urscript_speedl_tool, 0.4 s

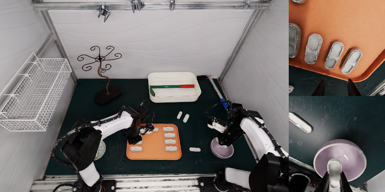R 410 756 330, 0 100 -1, 81 1 58, 18. L -54 799 359, -1 100 0, 37 0 -93, 37. Camera 865, 1 76 65, 100 -1 0

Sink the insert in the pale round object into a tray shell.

speedl(in_tool([0.101, -0.064, 0.000, 0.00, 0.00, -0.32]), a=5) # right
rq_move(221) # right
speedl(in_tool([0.008, -0.072, 0.000, 0.00, -0.01, -0.56]), a=5) # left
rq_move(150) # left
